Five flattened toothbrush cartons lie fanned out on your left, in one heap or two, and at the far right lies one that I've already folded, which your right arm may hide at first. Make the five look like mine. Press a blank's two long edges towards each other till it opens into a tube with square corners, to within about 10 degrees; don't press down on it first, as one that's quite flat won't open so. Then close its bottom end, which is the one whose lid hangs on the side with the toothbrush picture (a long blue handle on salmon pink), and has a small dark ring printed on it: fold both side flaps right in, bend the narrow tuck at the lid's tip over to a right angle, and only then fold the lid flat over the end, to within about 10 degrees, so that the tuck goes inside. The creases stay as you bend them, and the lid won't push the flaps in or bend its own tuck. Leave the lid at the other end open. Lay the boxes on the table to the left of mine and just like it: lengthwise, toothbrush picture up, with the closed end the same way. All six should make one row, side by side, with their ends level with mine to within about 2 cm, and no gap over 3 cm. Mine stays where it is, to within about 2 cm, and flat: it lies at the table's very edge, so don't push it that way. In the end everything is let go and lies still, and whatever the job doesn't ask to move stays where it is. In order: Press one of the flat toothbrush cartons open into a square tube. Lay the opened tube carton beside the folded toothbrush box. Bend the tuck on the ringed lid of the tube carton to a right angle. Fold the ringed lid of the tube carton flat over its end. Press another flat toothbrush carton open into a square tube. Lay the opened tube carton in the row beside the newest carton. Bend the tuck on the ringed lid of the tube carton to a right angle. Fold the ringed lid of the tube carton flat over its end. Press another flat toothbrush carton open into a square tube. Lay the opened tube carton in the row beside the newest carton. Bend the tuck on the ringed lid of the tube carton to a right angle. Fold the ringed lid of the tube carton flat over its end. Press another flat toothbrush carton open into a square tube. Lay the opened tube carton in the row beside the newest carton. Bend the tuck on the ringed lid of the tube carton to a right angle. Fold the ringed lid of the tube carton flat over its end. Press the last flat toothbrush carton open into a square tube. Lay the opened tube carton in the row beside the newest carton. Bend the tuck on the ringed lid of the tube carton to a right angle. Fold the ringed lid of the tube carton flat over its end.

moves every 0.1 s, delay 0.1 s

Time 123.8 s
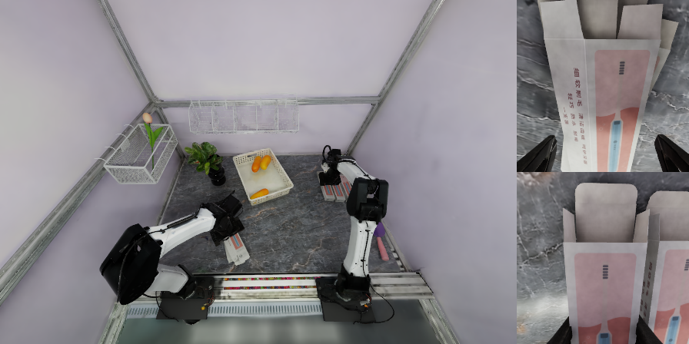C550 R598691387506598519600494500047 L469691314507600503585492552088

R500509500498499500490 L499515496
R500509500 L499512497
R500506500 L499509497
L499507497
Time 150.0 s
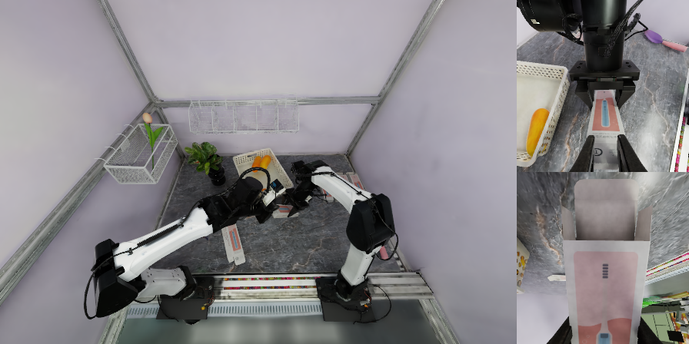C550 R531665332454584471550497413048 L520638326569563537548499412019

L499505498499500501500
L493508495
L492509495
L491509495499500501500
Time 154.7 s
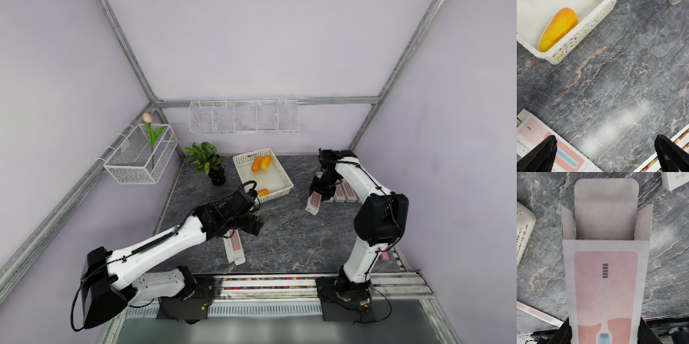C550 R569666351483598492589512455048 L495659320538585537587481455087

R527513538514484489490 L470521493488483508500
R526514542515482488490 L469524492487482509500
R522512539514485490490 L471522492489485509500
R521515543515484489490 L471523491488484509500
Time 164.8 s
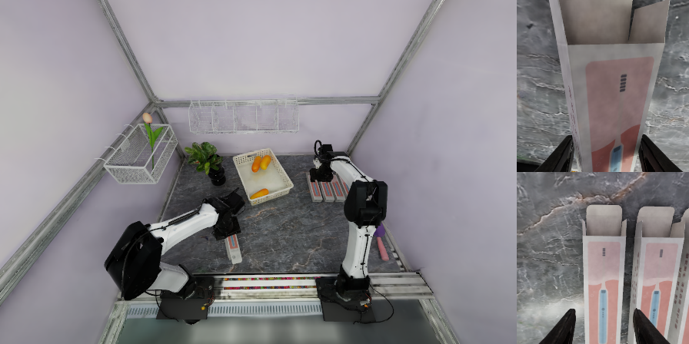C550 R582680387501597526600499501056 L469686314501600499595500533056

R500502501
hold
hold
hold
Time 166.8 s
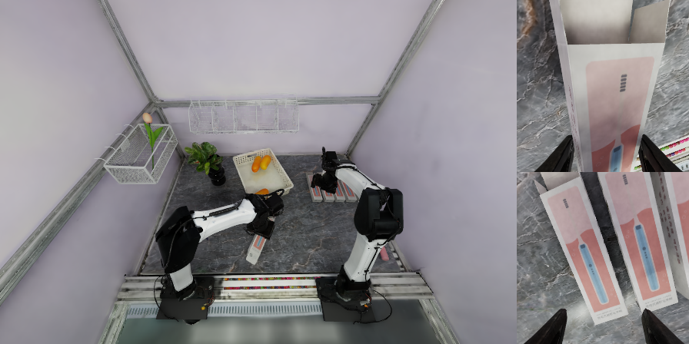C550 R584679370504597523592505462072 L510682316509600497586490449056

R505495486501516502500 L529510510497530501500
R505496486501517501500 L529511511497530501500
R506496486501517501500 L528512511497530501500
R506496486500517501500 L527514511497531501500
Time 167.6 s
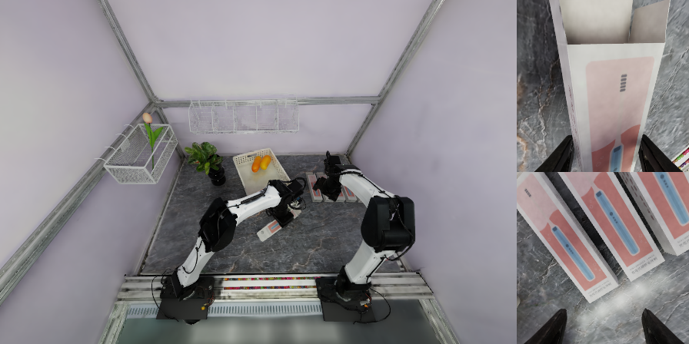C550 R585677362505597522580509441072 L530684329511599494553489416056

R507497484500517501500 L502533495494506506500
R507497485499517501500 L498525492495504505500
R508498484499517501500 L499517493496503503500
R508498483499516501500 L501512494497502501520
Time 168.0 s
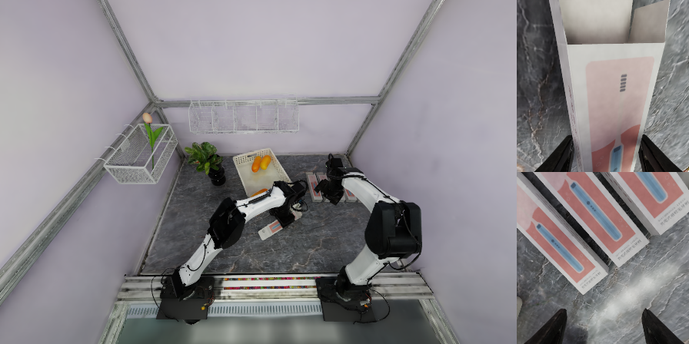C550 R585676358506597522571511430072 L530690329506599491551489415056

R508499481499516501500 L501512494497502501520
R507498482499516501500 L500497496499502498512
R507498483498516501500 L500482498501501496500
R506499487498513500500 L499480499501501495500
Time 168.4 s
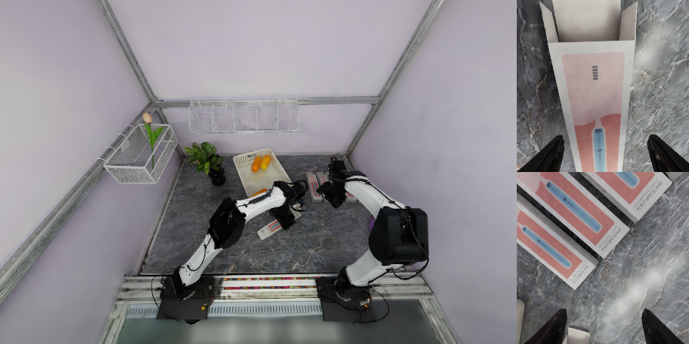C550 R586675353506597522561514422072 L530690329507599490550488414074

R506500487498512500500 L497467497505500492500
R506500485497512500500 L495456494507500488500
R506500485497512500500 L494452494509500487500
R491501485498509499500 L489458493510499485500
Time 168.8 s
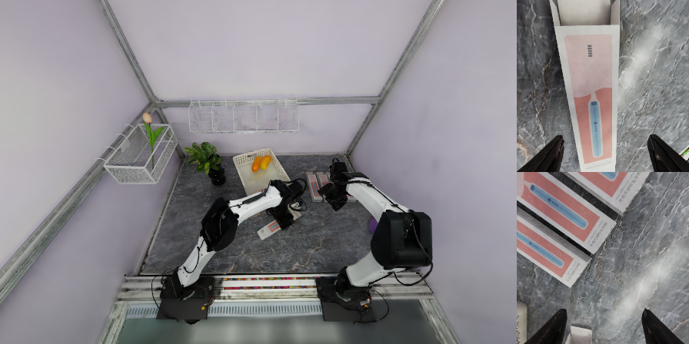C550 R587675350506598521554514417072 L526680326512599494549488414074

R476504484498507499500 L481470492511499485500
R464505483498505498500 L473481489511498486500
R472503489498504499500 L483487496509498488500
R475503490499505498500 L487486500511499486491
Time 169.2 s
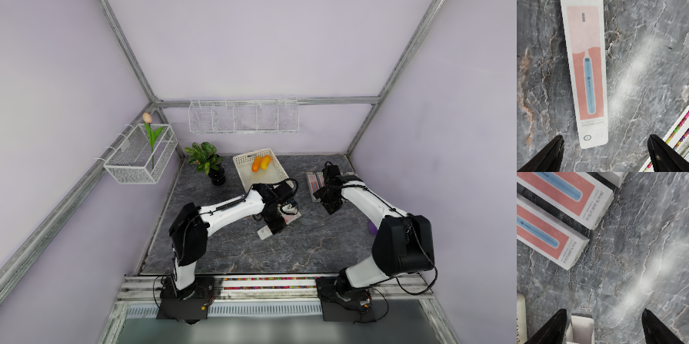C550 R576676346506598520553514416072 L517672319522597501548490413074

R474504489499506498500 L484487500512498485491
R466505486499505497500 L472489495512498486494
R473504489499505498500 L481486500511498488500
R475504490499506498500 L484484503512499486500
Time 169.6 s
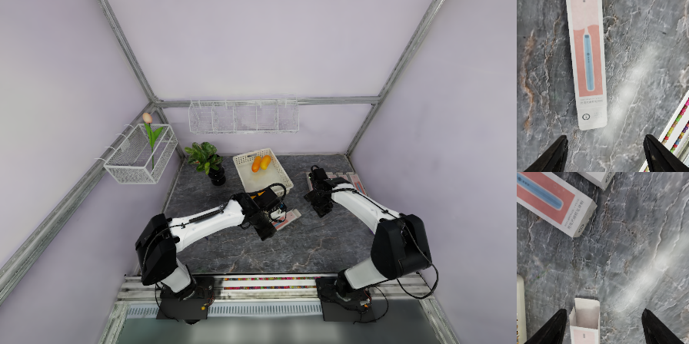C550 R565677342505598519552514416072 L508668314534594509548492412067

R474505489499506497500 L481487501512499486500
R467506488499505497500 L470490495512498487500
R475506489498504497500 L480488498510499488500
R477508490498506496500 L483485499511499487500
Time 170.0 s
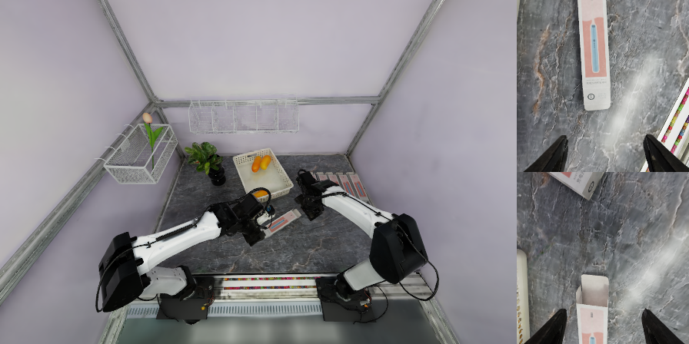C550 R554677339504598521552515416072 L499665311543589518548495412067

R474510491497506496500 L480488498511499487500
R468510490498505496500 L472491493510499487500
R474506493498505496500 L480489496509500489500
R480503496499506496500 L486489498508500489500
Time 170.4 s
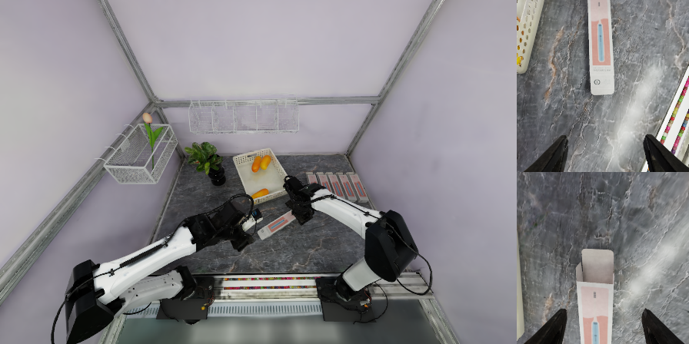C550 R543680335505598519552514416072 L489662307551582527549498413067

R484502498499506496500 L489493498506501491500
R485504496499504496500 L487497496505501492500
R487505495499504495500 L489495496505501492500
R491504496499504495500 L492497496505501494500
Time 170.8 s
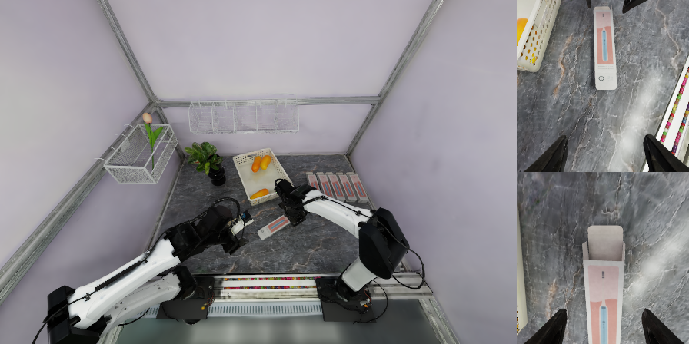C550 R537680334505598519550514415072 L485660306556577531550499413067

R493503498499504495500 L494499497504501495500
R495503499499503495500 L494501498503501496500
R495503499499503495500 L494501499502501497500
R495504498499502495500 L494501499502501497500
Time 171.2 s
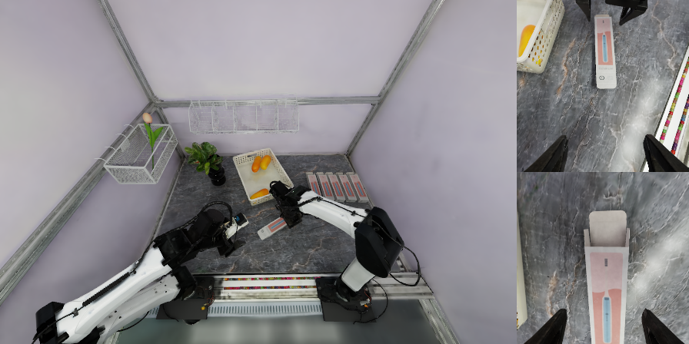C550 R534680333505598519549514414072 L482659305558574533550500413067

R495504498499502495500 L495500498502501497500
R498504498498502495500 L497502498502501497500
R501503500499502495500 L499502499
R503503500499502495500 L501503500
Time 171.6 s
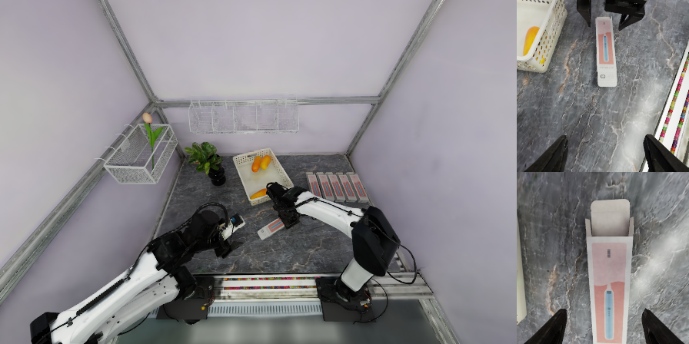C550 R532681333505598519549514414072 L481659304560573534549500413067

R504503500499502495500 L501503502
R504503500499502495500 L501503502
R504503500499502495500 L501503502
R503502499499501496500 L502501502
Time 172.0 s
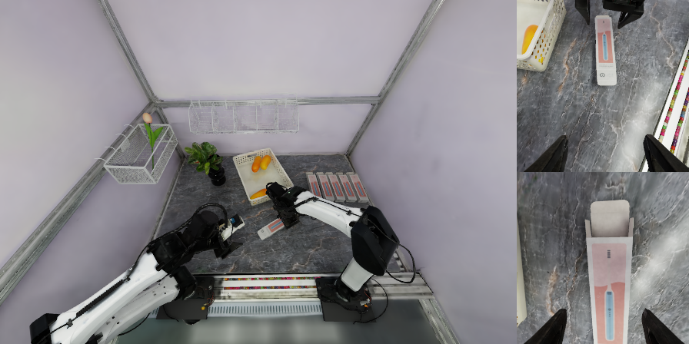C550 R533681333507598519549513414072 L480660303559573533549500413067

R502501499499501497500 L503498502
L503496503
L502497502
L501498502
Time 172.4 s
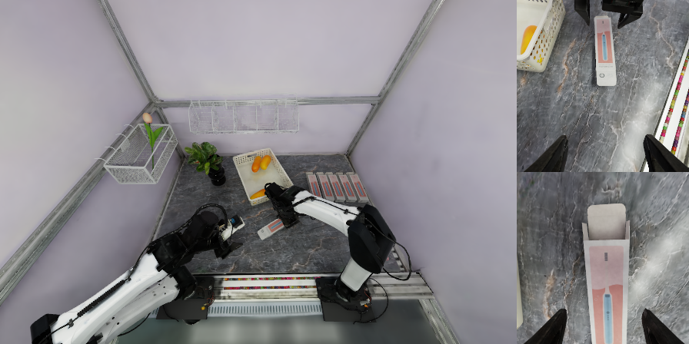C550 R533681333510598518548511413072 L481659304561572534549500413067

hold
hold
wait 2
R498515500496498497500
R497530499492496494500
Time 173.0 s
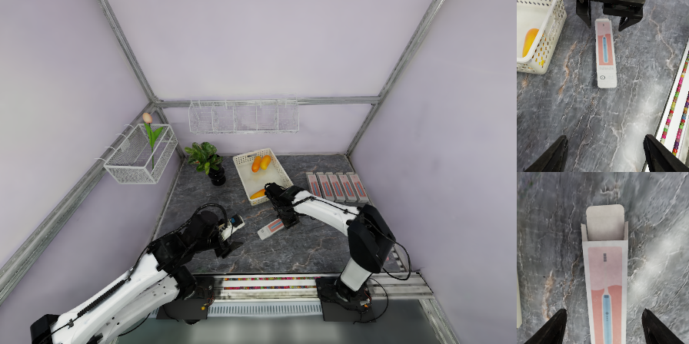C550 R533682333510598518548511413072 L481659304561572534549500413067

R497532499492496493500
R498528498493496494500
R498519500495497497500
R497511502498498499500
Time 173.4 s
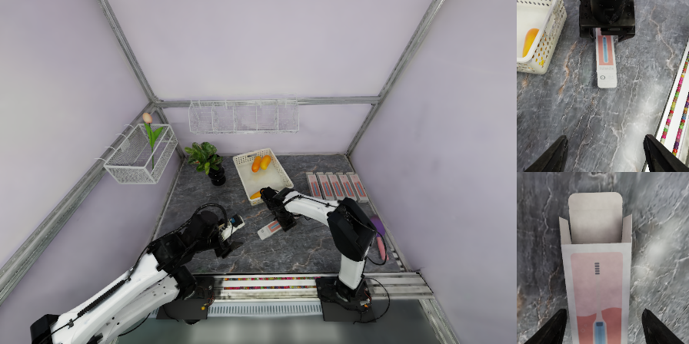C550 R533692332519598509550499413072 L481659304561572534549500413067

R498507501
R499502501
R499501501
hold
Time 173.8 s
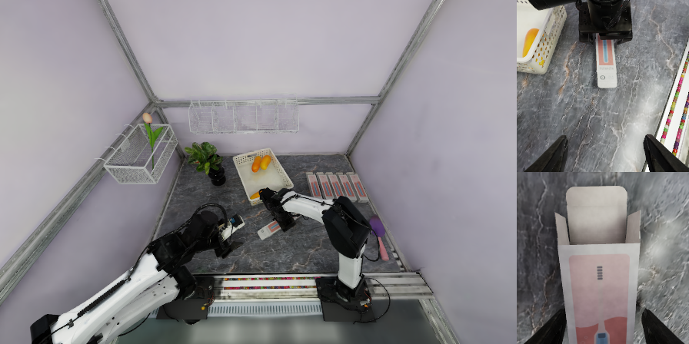C550 R533694332519598508550497414072 L481659304561572534549500413067

hold
R499501501499498500467
R500501500499499500467
R500501500499499500483
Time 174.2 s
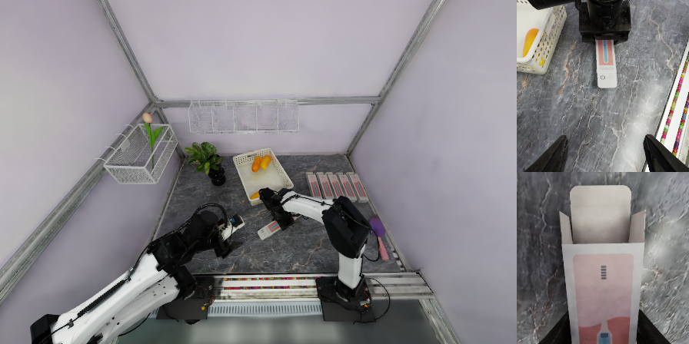C550 R532694332519598509551498414048 L481659304561572534549500413067

R500500500499500500492
R500500500499500500492
R500500500499500500492
R500489500502500503490
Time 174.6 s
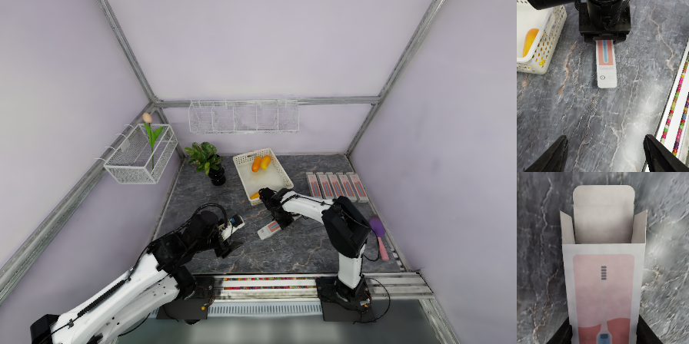C550 R532694332519598509552498414048 L481659304561572534549500413067

R500478500505500505490
R499471499501500511490 L510493504502500496500
R499466498496501517490 L519485509504500493500
R500468496491501520490 L528477514506500489500
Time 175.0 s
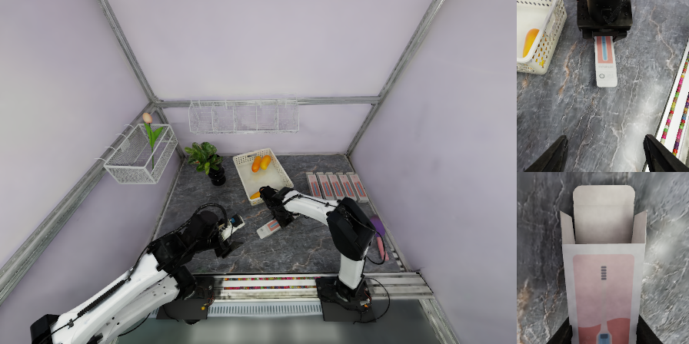C550 R531689333511599510552502415048 L482658305562570535549501413067

R500470495487501521490 L534471518508499486500
R496468494487499522490 L536465521509498484500
R493466492487498523490 L537461522510497483500
R493464491487498524490 L536459523510497483500
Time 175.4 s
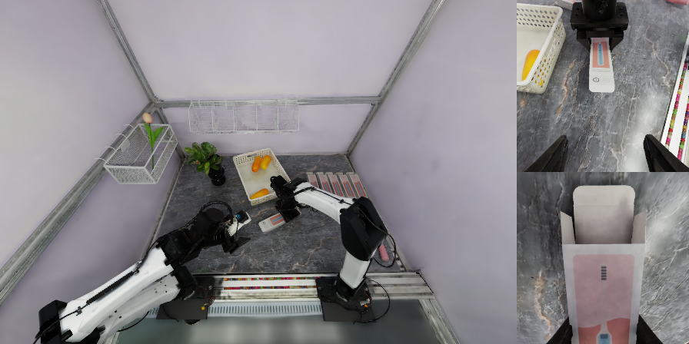C550 R532681334490599494549500413048 L492654310569562537547500412067

R493464490487499524490 L536458523511497482500
R493463490486499524490 L536458523511497482500
R493463490486499525490 L536458523511497482500
R493464489486498525490 L536457522511497482500
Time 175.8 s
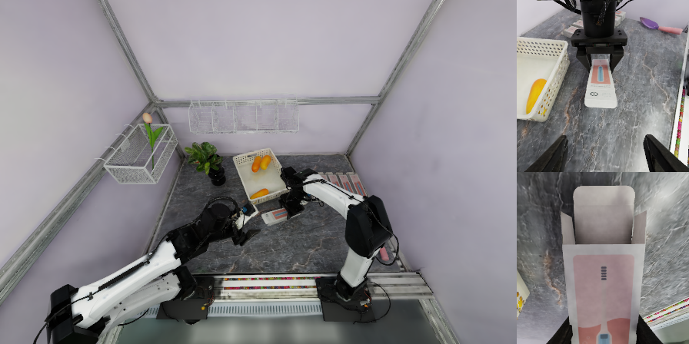C550 R532672335469594483549500413048 L502647315576551541547501412067

R494467488485498524490 L536455522511496481500
R494477488488498518490 L526462517508497484500
R493486489491498511490 L516470512506497488500
R494492489494499507490 L508476507504497491500
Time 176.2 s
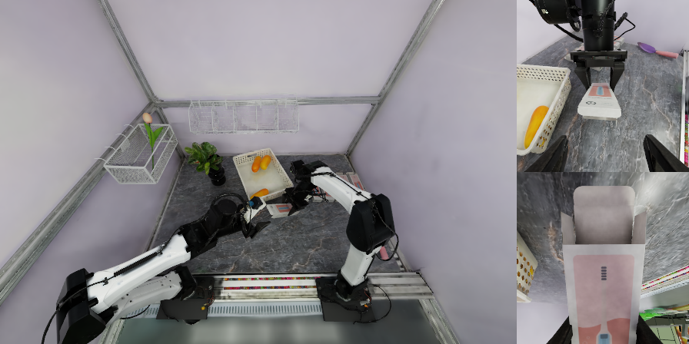C550 R532667334457586474549499413048 L508642319580541544548502412067

R495494492496500504490 L506481505503497494500
R496495494497500503490 L505484504503497495500
R497495495498500503490 L504485504502498495500
R498496496 L504488503502498496500
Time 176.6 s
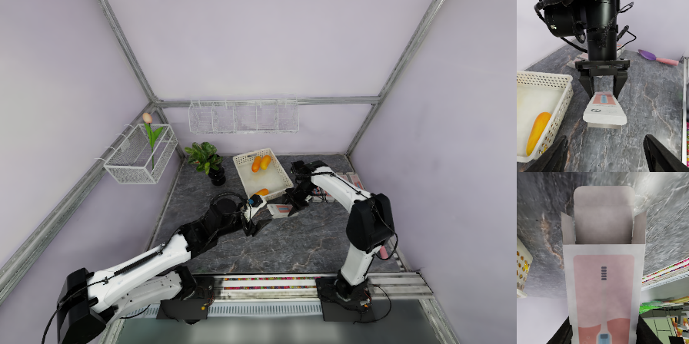C550 R531666332454584472550498413048 L509638320581537546549502413067

R499497498 L502493502
R500498499 L501497501
hold
hold
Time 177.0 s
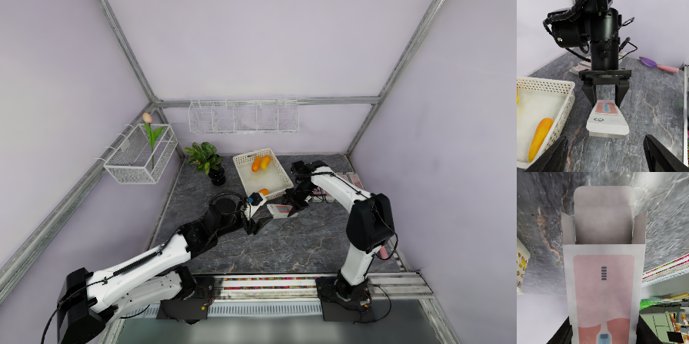C550 R531666332453584471550498413048 L509637321581535548551502414067

hold
hold
L503511501498501503500
L506520502496501505500
L509525504495501506500
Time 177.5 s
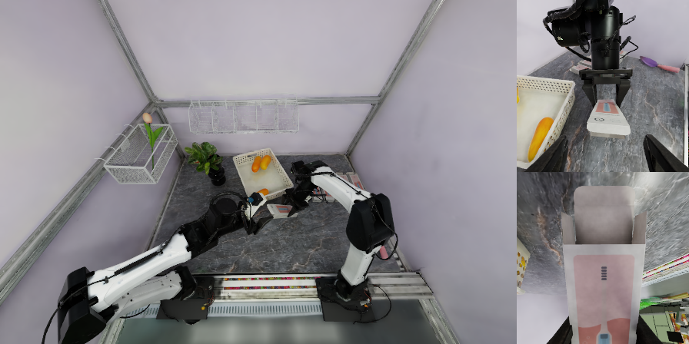C550 R531666332453584471550498413048 L510639321580537547551501414067

L510523504495501506500
L509513504497501504500
L507505503
L504501501
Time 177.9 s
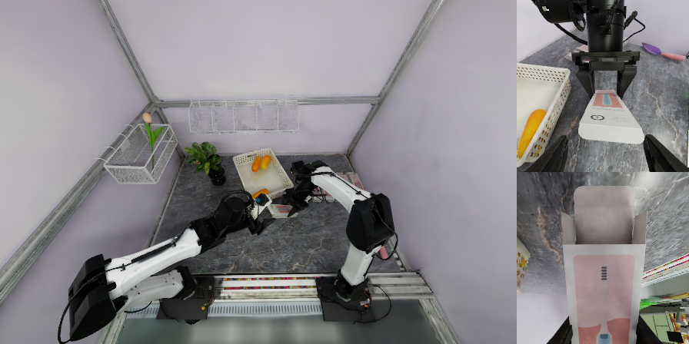C550 R531666332453584471550498413048 L513646323578544545550500413067

hold
L501500500500501501460
L500500500500500501460
L500500500500500501463
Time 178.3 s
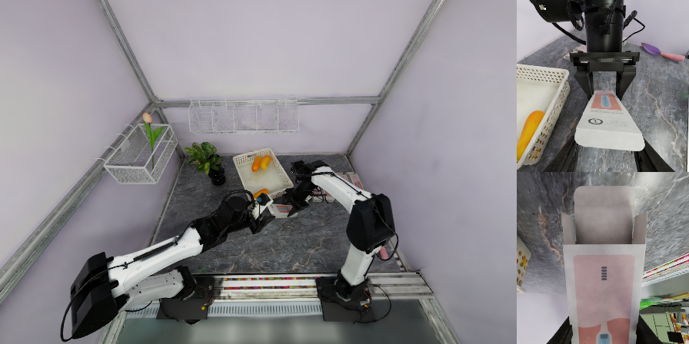C550 R531665332453584471550498413048 L514645323578544545550500413024

L499502500500500501482
L499503500499500501491
L499503500
L499502500
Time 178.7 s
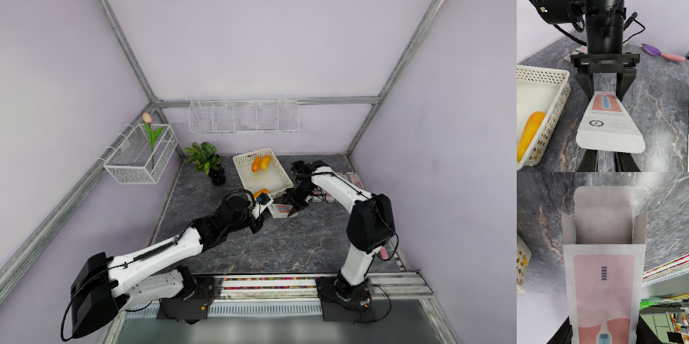C550 R531665332453584471550498413048 L514645323578544545550500413012

L499502500
L502504502
L505506503499500502500
L506506503
L505503502499501501500
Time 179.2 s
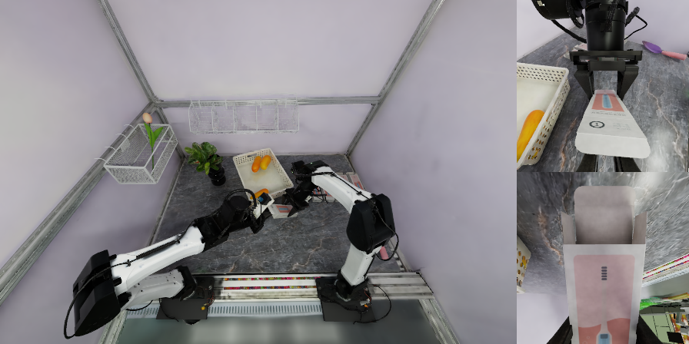C550 R531666332454584472550498413048 L515647324577546544550500413012

L503501501
hold
R498499499 L490492494502500497500
R498499500 L479482488505499494500
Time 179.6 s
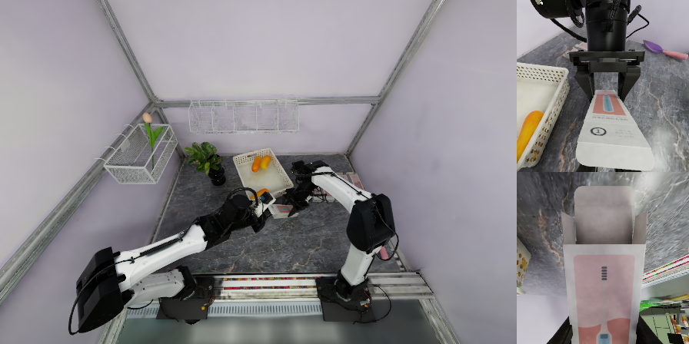C550 R531666332454584472550498413048 L514646323577545544550500413012

L469472482507499490500
L465468480509499488500
L481476489501499499500
L498486498493500511500
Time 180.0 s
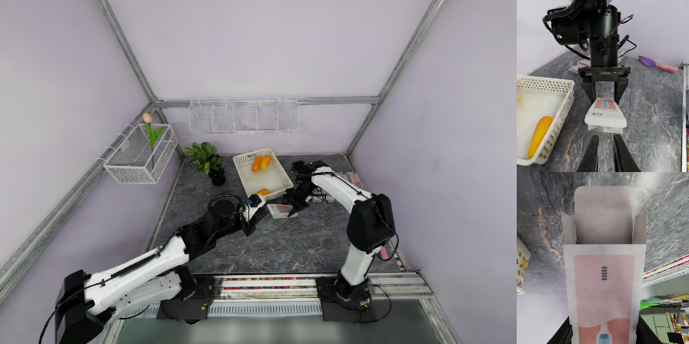C550 R531665332453584471550498413048 L507633318581533549551502414012

L508498503489501516500
L507508503490501516500
L501521498490501515500
L501517497492501513500
